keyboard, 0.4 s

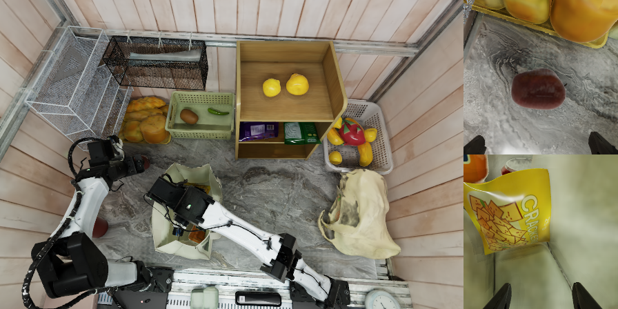R -151 739 209, -19 87 46, -95 -27 13, 55. L -389 807 333, -5 87 50, 97 -9 24, 92. Camera 930, 0 91 42, 100 0 0

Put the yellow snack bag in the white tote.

R> d9 r61 i6 j7
